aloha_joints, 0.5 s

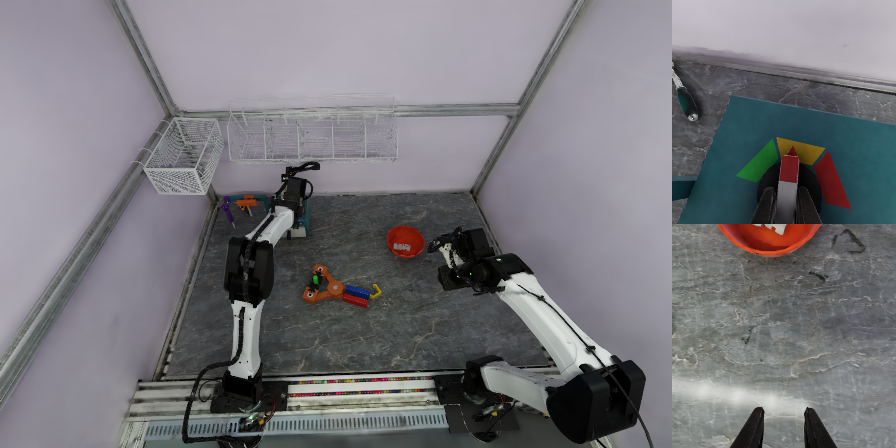R joints 10 66 56 -56 0 0, 262 -259 145, 40 7 -91, 18 -98 0, 23. L joints -13 128 107 -25 -23 -17, 591 232 118, 70 24 -67, 25 -96 -9, 13. Camera -106 77 873, 63 -2 -78, -3 -100 0
[-0.235, 2.240, 1.866, -0.439, -0.409, -0.289, 0.14, 0.175, 1.158, 0.977, -0.971, 0.002, -0.005, 0.24]

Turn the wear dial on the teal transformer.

[-0.283, 2.304, 1.975, -0.553, -0.559, -0.726, 0.13, 0.175, 1.158, 0.977, -0.971, 0.002, -0.005, 0.24]
